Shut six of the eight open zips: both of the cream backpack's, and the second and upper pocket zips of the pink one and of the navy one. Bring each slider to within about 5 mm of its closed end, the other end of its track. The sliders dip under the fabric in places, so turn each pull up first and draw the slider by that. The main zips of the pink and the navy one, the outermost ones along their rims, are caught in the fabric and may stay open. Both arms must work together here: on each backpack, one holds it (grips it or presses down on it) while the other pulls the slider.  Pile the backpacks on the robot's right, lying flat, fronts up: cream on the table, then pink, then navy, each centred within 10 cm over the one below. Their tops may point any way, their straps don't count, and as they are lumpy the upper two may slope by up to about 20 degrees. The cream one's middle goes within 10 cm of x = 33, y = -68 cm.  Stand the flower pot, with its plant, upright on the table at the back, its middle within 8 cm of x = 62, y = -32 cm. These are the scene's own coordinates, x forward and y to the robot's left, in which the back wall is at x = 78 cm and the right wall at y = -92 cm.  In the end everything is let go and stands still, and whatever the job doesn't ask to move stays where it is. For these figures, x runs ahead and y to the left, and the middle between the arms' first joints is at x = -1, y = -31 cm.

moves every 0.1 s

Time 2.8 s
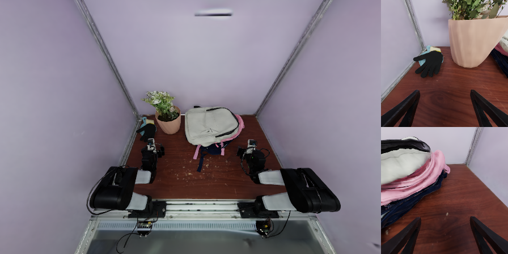C550 R594681351517536592599496484086 L432675353483527595598507516086

R488507500501494501481
R475513499503489501480
R465518499504484502470
R458512501507481503480
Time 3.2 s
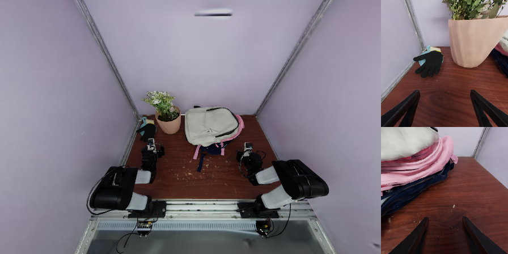C550 R589690349509541591600497492053 L432675353483527595598507516086

R460500507512481503472
R463493511514481503482
R470491517513486503491
R476488524512491502500
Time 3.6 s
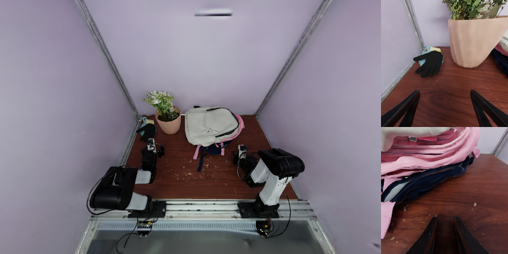C550 R580695350494538592600500507031 L432675353483527595598507516086

R482486531511494501500
R487490533509496501500
R491494531506498500500
R492497529504498500500
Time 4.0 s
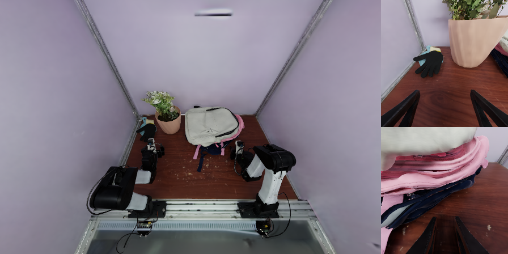C550 R577693360491531595600501509031 L432675353483527595598507516086

R493498528502498500500
R493501527
R494505527
R494504531
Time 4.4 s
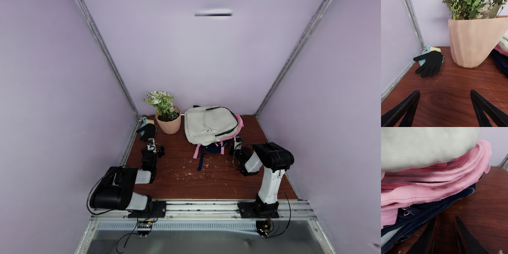C550 R576692369491530595600501509031 L432675353483527595598507516086

R493503532
R492502531
R493502522
R494501513
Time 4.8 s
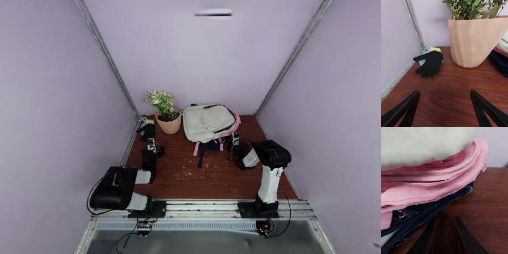C550 R575693376491530595600501509031 L432675353483527595598507516086

R497495488
R499489469
R501476457499497499500
R501457459501495499500
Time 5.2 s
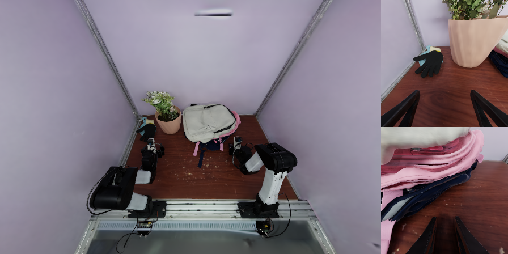C550 R576692366491535593600501510031 L432675353483527595598507516086

R499437471497490498500 L508499502502506508500
R498434474489486496500 L516497505505512515500
R498440473480483494500 L522495507508516522500
R495452470471481493500 L527489508511519525500
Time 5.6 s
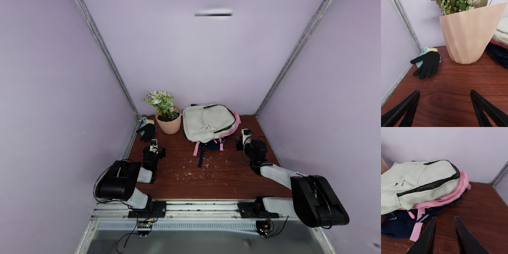C550 R578660361483529594598497519031 L434678353488526596598520507086

R490468469464479492500 L530481509514521526500
R487473466460478491500 L530477510515522527500
R477469473462485493516 L530477509516522527500
R469465479466493494516 L531479509515523528500
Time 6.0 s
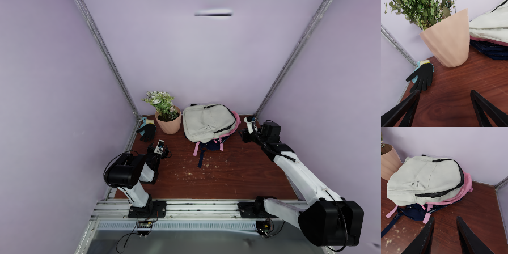C550 R574640360473552581594496534042 L442677355503518598590543490086

R460474491468501495529 L533479510515523528500
R459483501469508494521 L533478511516523528500
R462482509471514494531 L533480510515523527500
R465475514474517493520 L533485509514523528500
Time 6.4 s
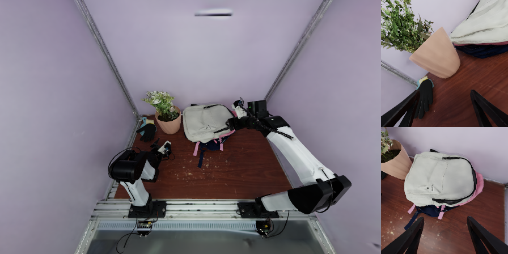C550 R557626366476570567594500534081 L450674358520510597572566478086

R483485504481515494511 L533487508513523528500
R500501492486512495500 L533490507512523528500
R513515481488508495500 L532494506510523528500
R511509487492505497500 L532498505509522528500
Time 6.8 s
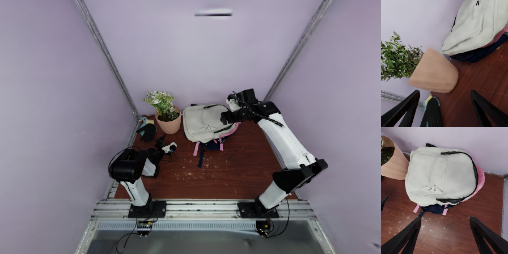C550 R552624367484579560597500526086 L459671361538508592546585474086

R507503493496503498500 L531497505509522528500
R504500496498502499500 L531495505510522528500
R503498498 L532493504510523528500
R503497499 L532494503509523528500
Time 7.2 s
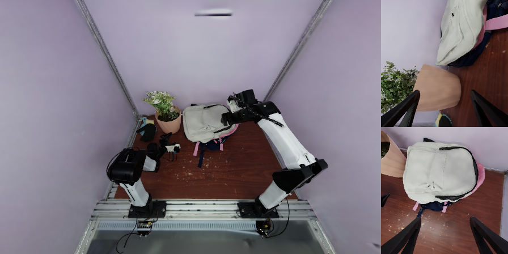C550 R553625365485580558597500525086 L466670364553512584517596476086

R502497499 L532497502508523528500
R502497500 L532499501508523528500
R502496500 L523502499505517520500
R502496500 L514503496502511512500
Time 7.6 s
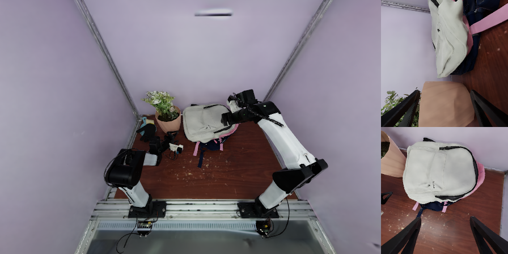C550 R553625365485581557597500525086 L474669366564520574490598482086

R502496500 L507502495500507506500
R502496500 L505497496500505503500
R502496500 L505493498501503501500
R502497500 L504490500502502500500
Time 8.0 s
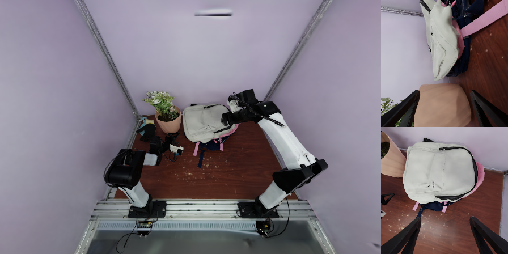C550 R553625365486580558597500524086 L474672365565525572485597480086

R502498500 L504489500503502499500
R501498500 L504489500503502499500
R502498500 L504489500503502499500
R501498500 L504489500503502499500
R501498500 L504489500503502499500
R501498500 L504489500502502499500
R501498500 L503490501
R501498500 L502493501
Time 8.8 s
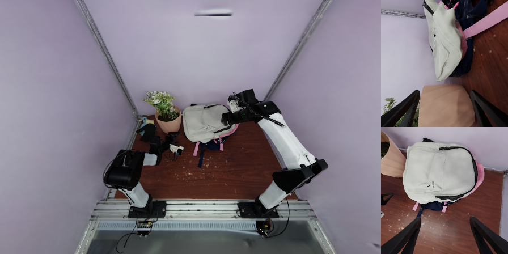C550 R553625365486580558597500524086 L475669365566523571485597483086

R501498500 L501497501
R501498500
R501498500
R501498500
hold
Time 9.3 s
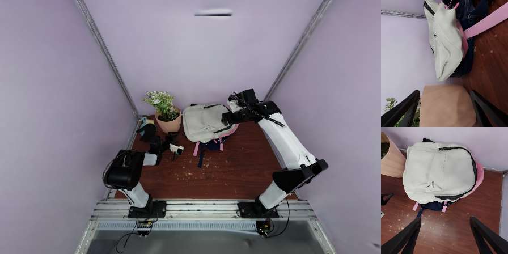C550 R554625365486580558597500524086 L475669365567522571485597483086

hold
hold
hold
hold
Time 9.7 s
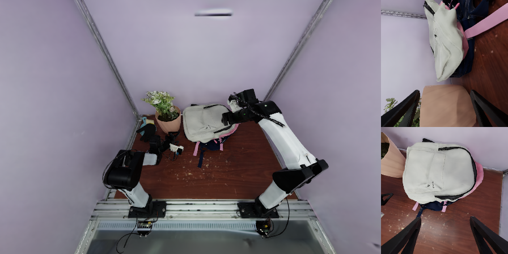C550 R554625365486580558597500524086 L475669365567523571485597483086

hold
hold
hold
L506504508500501500500
L512509516500502500500
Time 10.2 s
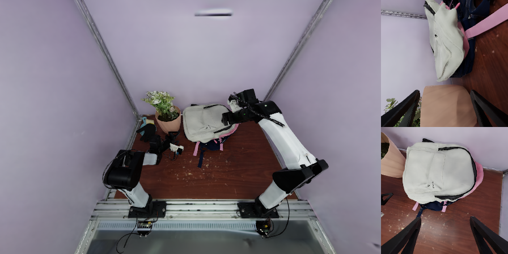C550 R554625365486580558597500524086 L476668366567522571485598484086

L517514522500503500500
L517523523498504500500
L516524521498503501500
L516519521499503500500
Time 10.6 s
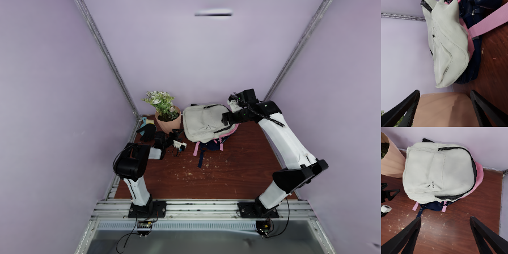C550 R554625365486580558597500524086 L482671373570522568485598484086

L518516520
L519516519
L513515513
L510515512
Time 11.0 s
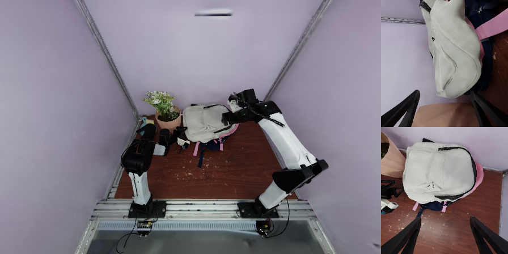C550 R554625365486580558597500524086 L488672378573521565484598486086

L507515512498497501500
L508516514497497501500
L508515511497497501500
L509514510498497501500
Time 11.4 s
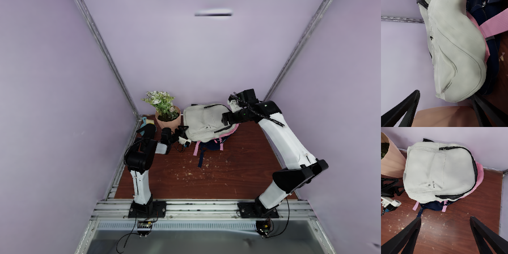C550 R554625365486580558597500524086 L490673381572521566484598486086

L506514508498498500500
L505514510498498500500
L505514510498498500500
L505514509497497500500
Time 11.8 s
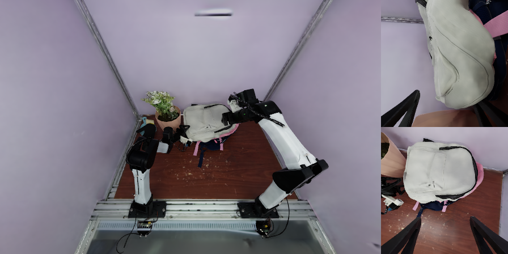C550 R554625365486580558597500524086 L493674383573521565484598487086

L505514508497497500500
L503513507497497500500
L501513505497497500500
L501513505498497500500
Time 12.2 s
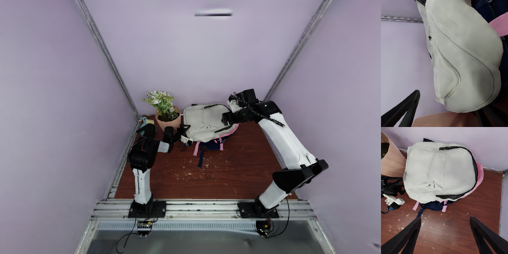C550 R554625365486580558597500524086 L493674384572522566484598486086

L500513504498498500500
L500513504498498500478
L500513504498498500478
L501509504499498500487
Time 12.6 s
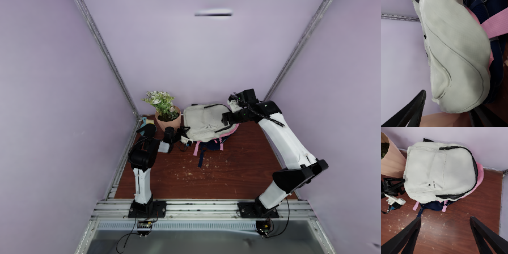C550 R554625365486580558597500524086 L493676384572524566483597483065

L501503504
L501503504
L501503504
L501503504501498499478
L501503504501499499478
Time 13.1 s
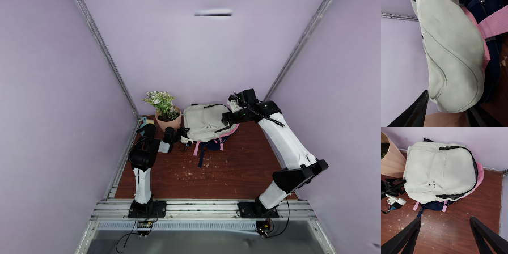C550 R554625365486580558597500524086 L493678384571526565482597481050

L502499504502499499488
L502496504503499498500
L502496504503499498500
L502496504503499498500
L502496504503499498500
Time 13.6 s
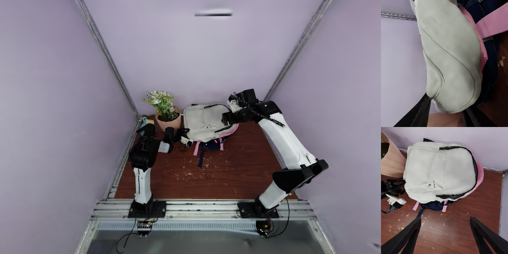C550 R554625365486580558597500524086 L493678384571526565482597481045

L502496504503499498476
L502496504503499498476
L502495504503499498480
L501495503502499499481
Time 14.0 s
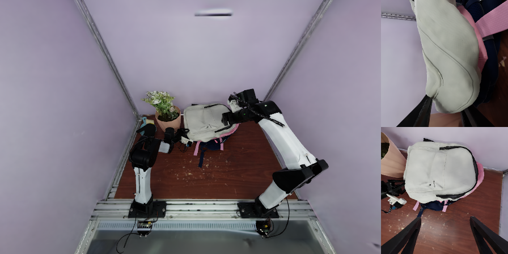C550 R554625365486580558597500524086 L493678384571525566483597482040

L501495503502499499481
L501495503502499499481
L501495503
L501495503
L501496503
L501495503
L501496503
L501496503
L501496503
L500496503
L500496503
L500496503
L500496503
L500496503
L500497503
L500497503
L500497503
R511499491501501500500 L501490501502499498490
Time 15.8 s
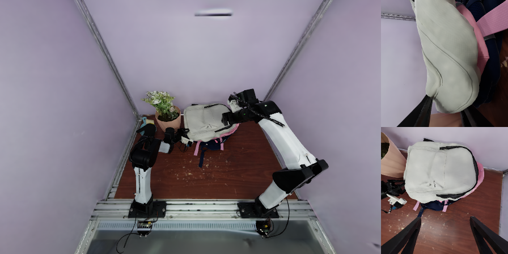C550 R554625365486580558597500523086 L493678384571524566483597483040

R523498481501503500500 L501483500503499496490
R532497472502503500500 L502476499504500495490
R526490474503502501500 L502475498504500495490
R524486474505501501500 L502468497505499494490
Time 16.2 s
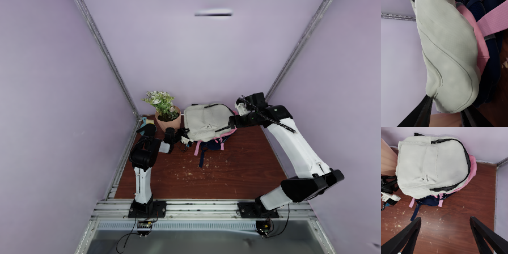C550 R564624358490581558598499517086 L494678384571524566483597483040

R524490474504500501500 L501462497506499493490
R528497469502500501500 L501455496508499492490
R523496476 L500456496508499492490
R521495474503499501500 L499456496508499493490
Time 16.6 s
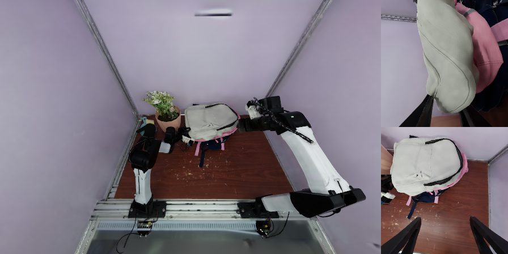C550 R573622351493579561599499513086 L496673384573519566487598485036

R522497472502498500500 L495458496508498493464
R527500468501499500500 L494456495509498494465
R521498474 L494459495509498494465
R519499472500498500500 L494456495510499494490
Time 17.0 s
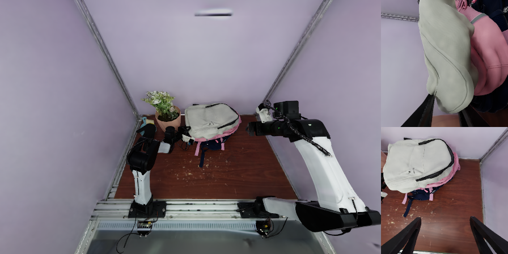C550 R583620344495577564600499509086 L496668383573517566491598485034

R520502470499498501500 L495454495511499494490
R525504465499498501500 L495450494513499494490
R519503470 L495451494513499494490
R516502469500496500500 L496449493514499494490
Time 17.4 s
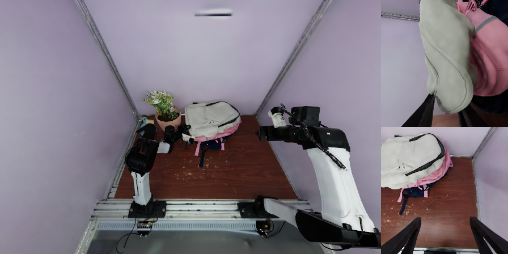C550 R593619336498576565600499504086 L497663382573513567495599487033

R516503470499496501500 L497447491513499494490
R522505466498497501500 L498446489513499494490
R514504472499496501500 L497451489513499494490
R511505471499494502500 L499454487513500494490
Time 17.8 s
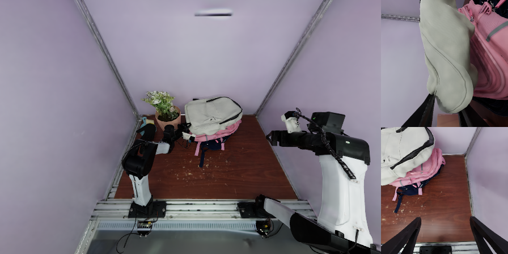C550 R603618328501575566600499500086 L498656381573507568498600492033

R512505470499494502500 L500458485512499494490
R519504467499496502500 L502458483512499494490
R509504474500494502500 L501459485512499495490
R495503484500491502500 L504457480512500495490
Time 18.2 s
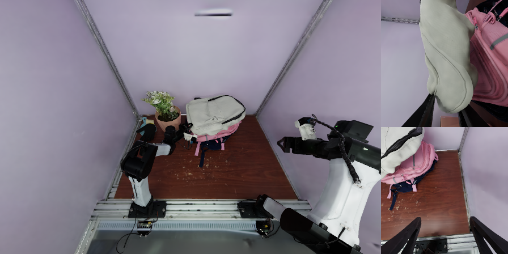C550 R613619320504576565600499495086 L501653378574504568501600493033

R485501493501490502500 L507456474512500495490
R484500496501491502500 L513461466511500495490
R487499497501494502500 L518464461511500496490
R489499497501495502500 L514468467510499496490
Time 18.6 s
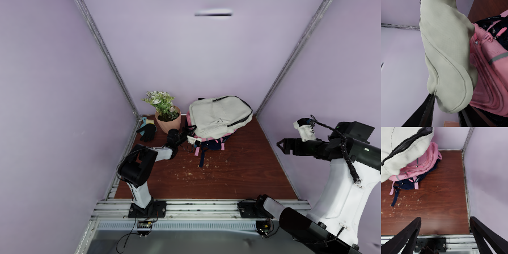C550 R612619319501576565600500500086 L508650368575502566502600495033

R490499497502496502500 L513470468510498496490
R490499497502496501500 L511470469510497496490
R490499498501496501500 L510470470510496496490
R490499498501496501500 L512469467511497496490
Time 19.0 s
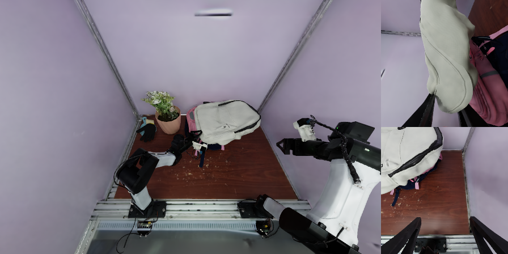C550 R611619319500576565600500500086 L516650358576503564501600494033

R491499498501496501500 L514469466511497496490
R491499497501496501500 L513469467511497495490
R491499497501496501500 L512469468511497495490
R491499497501497502500 L512469469511496495490
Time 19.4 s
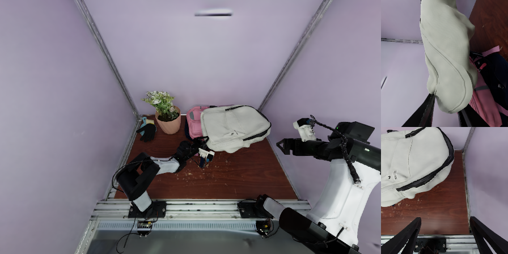C550 R611619319500576565600499500086 L526650346578504562499600494033

R491499498501497502500 L510468471511496495490
R491499498501497502500 L511467470511496494490
R491499498501497502500 L511467469511496494490
R491499497501497502500 L509469471510496494490
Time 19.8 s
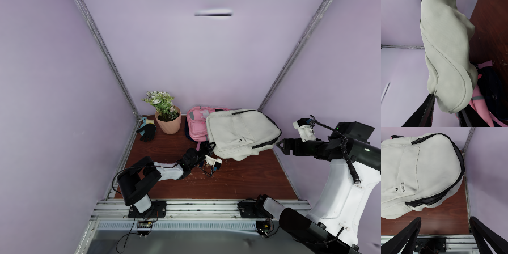C550 R611619319500576565600500501086 L535650335579504561498600495032

R491499498501497502500 L510469471510496493490
R492499498501497501500 L510468472510496493490
R493499498501497501500 L509468474509495493490
R493499498501497501500 L511468474509496492490
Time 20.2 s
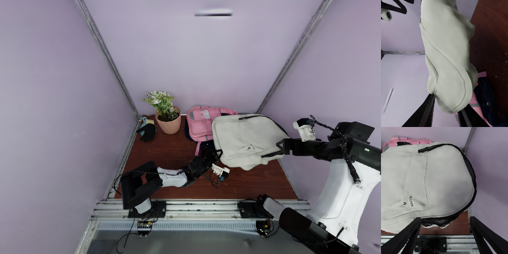C550 R611619319499576565600500501086 L542650323580504560497600497032

R493499498501497501500 L513468475508496492490
R493499498501497501500 L510468482508495492490
R493499498 L510469486508495491490
R494499498 L509472490507495492490
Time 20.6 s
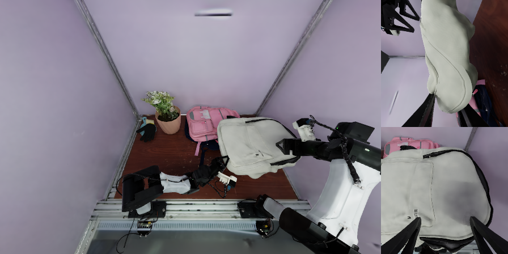C550 R610619319498576565600500502086 L548648314580502560497600499032

R495499498 L507475492506495493490
R495499498 L504475495506495493490
R496500498 L503474496506496492490
R497500499 L502475498506496493490
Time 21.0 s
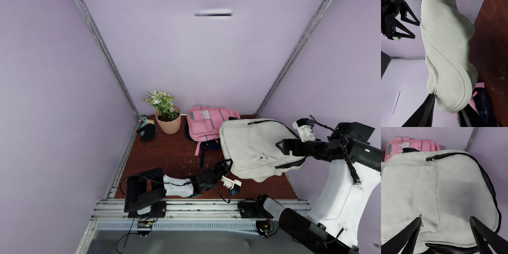C550 R610619319498576565600501503086 L551648309579502561497600500032

R497500499 L501476499505496493490
R497501499 L501475499505497493490
R497501499 L501475499505497492490
R498501499 L502476499505498493490
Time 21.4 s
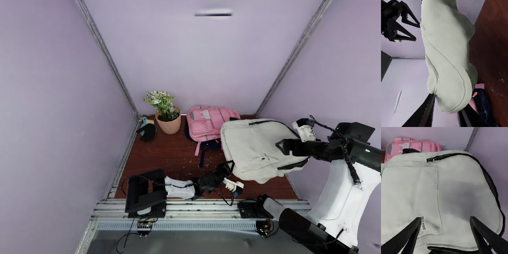C550 R610618319498576565600500503086 L553648307579501562498600501032

R498501499 L502478498505498493490
R498501499 L500477500505498493490
R498501499 L499476502505498493490
R498501499 L497476505505498493490
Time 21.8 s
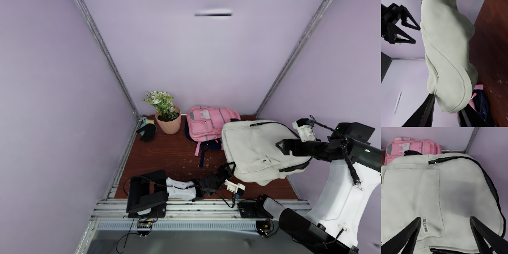C550 R610618319498576566600500503086 L554648306579502562497600501032

R498501499 L497475506505498492490
R498501499 L497476505505498493490
L497476505505498493490
L497476505504498492490
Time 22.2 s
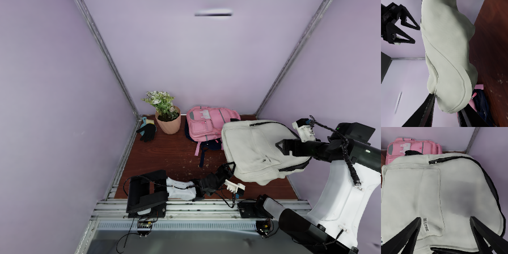C550 R609618318497575566600501504086 L554648306578502562497600501032

L497476505504498492490
L497476505504498492490
L497476505504499492490
L497476504504499492490
R500502501 L498476504504499492490
L498476504504499492490
L497476504504499492490
L497475505504499492490
L497476505504499492490
L497476504504499492490
L498476504504499492490
L498476504504499492490
L497476504504499492490
L497476505504499492490
L497476505504499492490
L498476504504499492490
L498476504504499492490
L497476504504499492490
L494486502503500494490
L490495499502500496490
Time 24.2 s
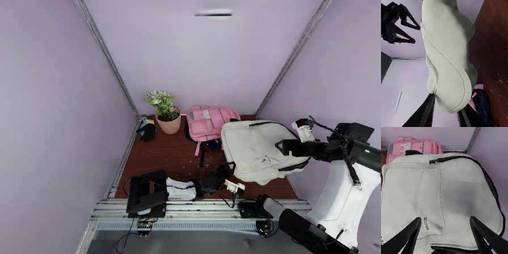C550 R609619318497576565600501504086 L554648306578502562497600501032

L489507498500501499490
L488518497499501501490
L491524498497500502490
L493528500497500503490
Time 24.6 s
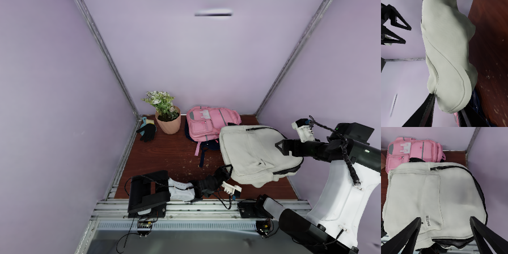C550 R609619318497576565600501504086 L552657305578508562491600498032

L495529501496500503490
L494530501496500503490
L495528502496500503490
L495527502496500504490
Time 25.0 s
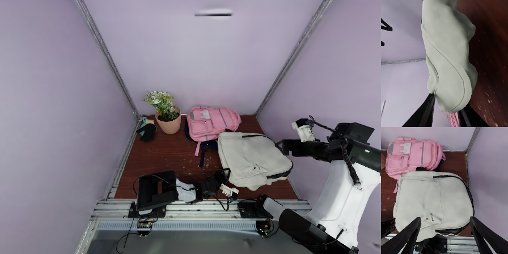C550 R609619318497575566600501504086 L551669305577518561482598493032

L495525502496500504490
L495523503496500503490
L495522503497500502490
L495519503497500502490
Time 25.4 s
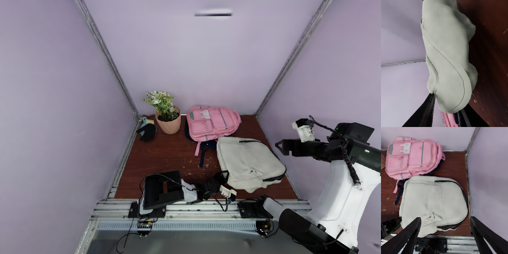C550 R609619318497575566600501504086 L551677304576525560477597489032

L495512503
L495516503498500502490
L494519503498500504490
L494521503497500505490
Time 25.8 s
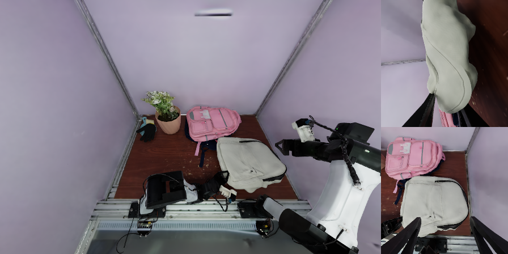C550 R609619318497575566600501504086 L552678304576524560479597489032

L494520502497500506490
L494522502497500506490
L493525502497500507490
L492528502496500508490
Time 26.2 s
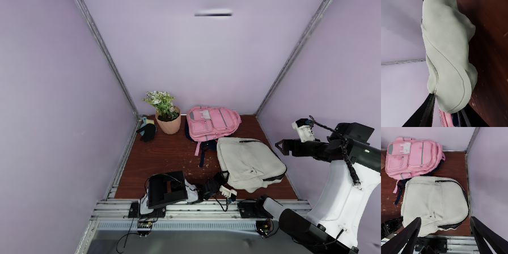C550 R609619318497575566600501504086 L552679304577523560480597489032

L492530502496500509490
L491530502496500509490
L491529502496500509490
L490529501496500509490
